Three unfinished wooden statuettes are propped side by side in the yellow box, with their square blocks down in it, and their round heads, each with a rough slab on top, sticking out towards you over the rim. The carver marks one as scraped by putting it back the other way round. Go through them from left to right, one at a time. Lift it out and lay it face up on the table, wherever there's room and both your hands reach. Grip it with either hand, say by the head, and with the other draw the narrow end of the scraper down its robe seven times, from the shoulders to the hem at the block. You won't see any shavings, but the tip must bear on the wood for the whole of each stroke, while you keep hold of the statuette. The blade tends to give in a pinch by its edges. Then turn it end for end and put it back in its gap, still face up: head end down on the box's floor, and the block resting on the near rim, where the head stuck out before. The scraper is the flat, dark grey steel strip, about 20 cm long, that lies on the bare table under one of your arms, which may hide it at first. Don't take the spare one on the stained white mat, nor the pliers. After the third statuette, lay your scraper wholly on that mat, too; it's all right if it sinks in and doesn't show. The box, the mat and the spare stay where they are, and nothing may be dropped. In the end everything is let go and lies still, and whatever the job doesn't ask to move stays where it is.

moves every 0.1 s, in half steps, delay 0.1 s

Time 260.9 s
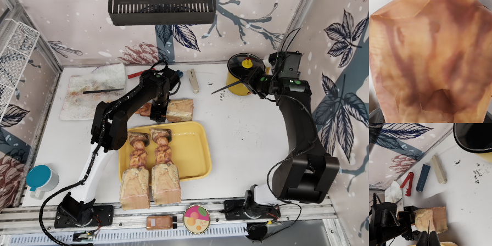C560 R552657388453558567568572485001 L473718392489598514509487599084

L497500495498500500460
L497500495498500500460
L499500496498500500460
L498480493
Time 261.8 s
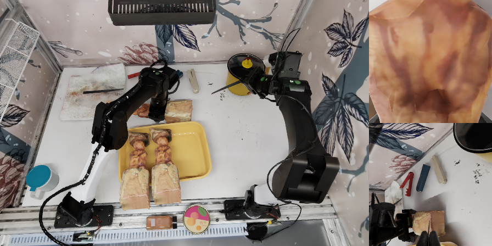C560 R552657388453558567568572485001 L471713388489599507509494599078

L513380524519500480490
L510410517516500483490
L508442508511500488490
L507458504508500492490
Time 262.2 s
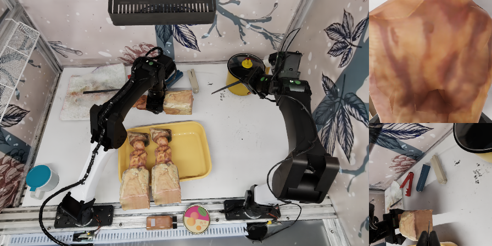C560 R552657388453558567568572485001 L472702391494599512509489599078

L508458508511500490490
L511458513513500491490
L511458513513500489490
L511458515513498491490
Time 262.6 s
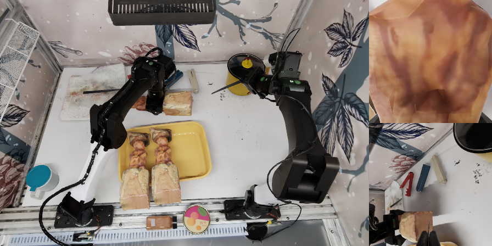C560 R552657388453558567568572485001 L472702390494599510509491599078

L509460514513498491490
L505460512512498493490
L504468507510498494490
L501476504507500498490
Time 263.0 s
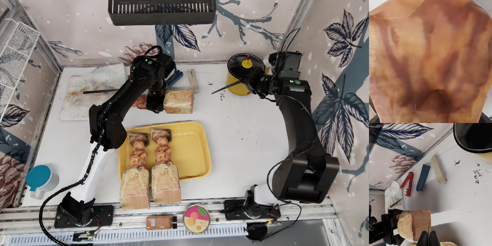C560 R552657388453558567568572485001 L473699391497599513509487599078

L500488502
hold
L500510500
L500510500
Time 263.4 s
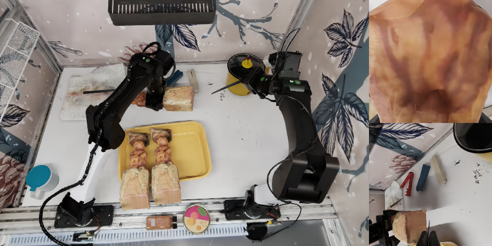C560 R552657388453558567568572485001 L473696391498599516509485598078

L498510500
L498510500
L500510500
L500510500
L500508500
L500508500
L500508500
L511504488498510500490
L523498475497520497490
L539490450493534496490
L553470433492546492490
L569442420495554486490
L576426414496558483490
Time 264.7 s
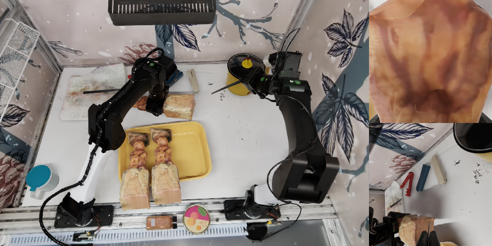C560 R552657388453558567568572485001 L475700386497599510521491597078

L558436432498544483490
L548448431495542486490
L544462422490544489490
L529472439492534492490
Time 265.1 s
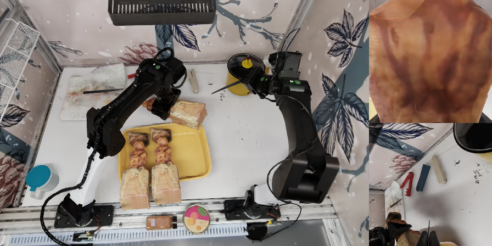C560 R552657388453558567568572485001 L485693377506599509543489590078

L534468428492538490490
L543460416491544487490
L538460427493536488490
L545456418491540486490
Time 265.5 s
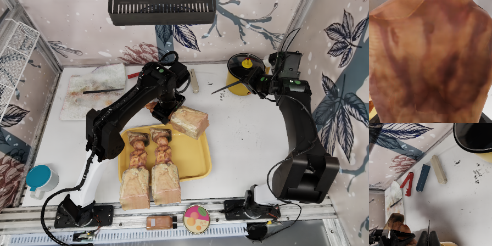C560 R552657388453558567568572485001 L489692370507600505557492582078

L543460409489542485490
L529468423491536487490
L531468415489538487490
L539466409489542487490
